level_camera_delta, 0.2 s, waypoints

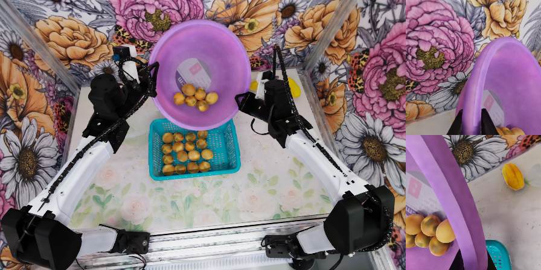R 121 601 421, -46 51 72, 77 64 4, 17. L -153 458 441, 42 4 91, 90 -18 -40, 18. Camera 822, -1 91 42, 100 1 0

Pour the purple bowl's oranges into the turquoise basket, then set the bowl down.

R502505515541502505483 L507499465540498512482
